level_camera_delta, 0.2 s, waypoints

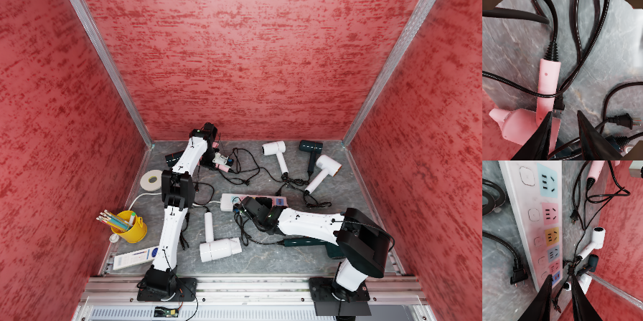R 88 782 392, 5 67 74, 4 -75 67, 27. L -139 810 612, 8 99 15, -27 17 -95, 39. Camera 877, 0 78 62, 100 0 0

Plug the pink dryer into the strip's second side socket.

R500500500500500500499 L500505497498500500499
